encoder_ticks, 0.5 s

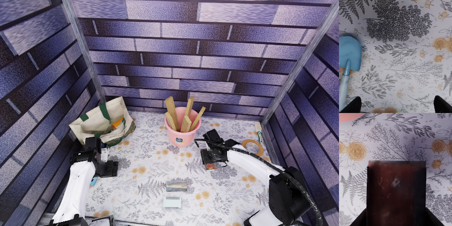R joints 27 91 64 -43 7 17, 322 -168 95, 36 3 -93, 13 -99 2, 62. L joints 11 68 56 -65 2 7, 226 345 134, 24 2 -97, 9 -100 0, 88. Camera -115 51 885, 70 -1 -71, -1 -100 1
2350,3081,2773,1553,2129,2238,62,2176,2819,2686,1307,2075,2123,88

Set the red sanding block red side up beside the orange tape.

2195,3082,2777,1600,2076,2103,43,2176,2819,2686,1307,2075,2123,88
